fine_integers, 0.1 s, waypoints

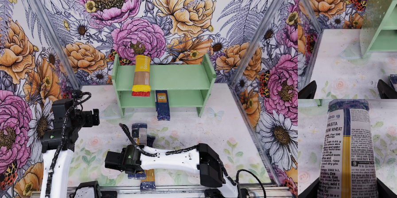R 177 106 137, 62 -5 -79, -2 -100 4, 75. L 288 325 306, 82 1 -57, 0 -100 -1, 94. Camera -138 57 894, 64 -1 -77, -2 -100 0
17691,10557,13697,29229,-126,10099,7452,28809,32468,30587,-27818,13,-14452,9387

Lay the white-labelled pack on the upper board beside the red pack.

18542,4642,21820,28965,-1151,11429,3372,28746,32407,30583,-27834,49,-14464,9390
